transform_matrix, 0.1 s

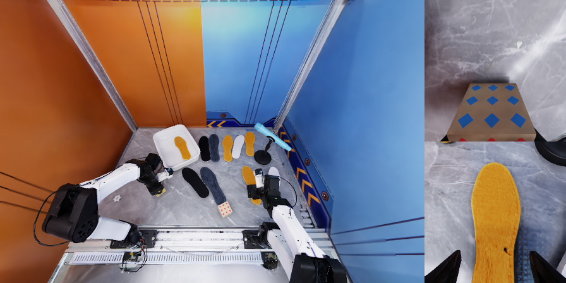R 239 -302 43, 62 8 -78, 13 -99 0, 76. L 229 248 44, 0 -1 -100, -75 -66 1, 55. Camera -61 -64 788, 65 0 -76, 0 -100 -1
right matrix: 0.773 0.127 0.621 0.239 0.102 -0.992 0.076 -0.302 0.626 0.005 -0.780 0.043; gripper: 0.076
left matrix: 0.657 -0.754 -0.005 0.229 -0.754 -0.657 -0.006 0.248 0.002 0.008 -1.000 0.044; gripper: 0.055

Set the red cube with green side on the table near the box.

right matrix: 0.772 0.127 0.623 0.239 0.101 -0.992 0.077 -0.302 0.627 0.004 -0.779 0.043
left matrix: 0.651 -0.759 0.000 0.227 -0.759 -0.651 -0.001 0.250 0.000 0.000 -1.000 0.033; gripper: 0.049
